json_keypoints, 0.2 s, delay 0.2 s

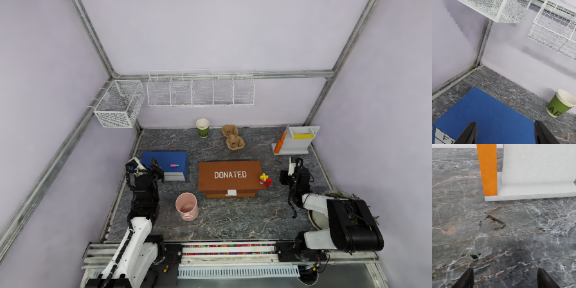R 359 -327 71, 85 -12 -51, -11 -99 5, 57. L 317 352 229, 95 30 -12, 32 -87 38, 52. Camera -115 52 888, 63 0 -77, -1 -100 -1
{"right": {"points": [256.8, -313.2, 131.7, 363.4, -288.6, 69.0, 355.1, -365.4, 72.5]}, "left": {"points": [203.6, 315.6, 243.9, 328.9, 320.1, 243.0, 305.5, 382.9, 215.6]}}

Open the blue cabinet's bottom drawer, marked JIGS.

{"right": {"points": [248.0, -293.1, 209.0, 339.2, -260.6, 128.5, 324.4, -334.7, 118.0]}, "left": {"points": [198.7, 319.3, 215.4, 319.0, 310.8, 182.7, 300.3, 376.8, 170.8]}}
